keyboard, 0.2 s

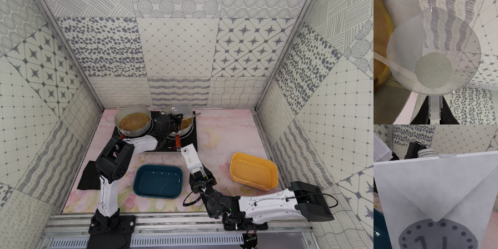R 50 667 301, -34 2 94, 91 -27 33, 50. L -25 712 641, 49 19 85, 5 -98 20, 13. Camera 890, 1 78 63, 100 -1 0

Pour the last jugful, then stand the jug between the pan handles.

R> x43 L> a12 r9 s9 k3 e1 j15 x13
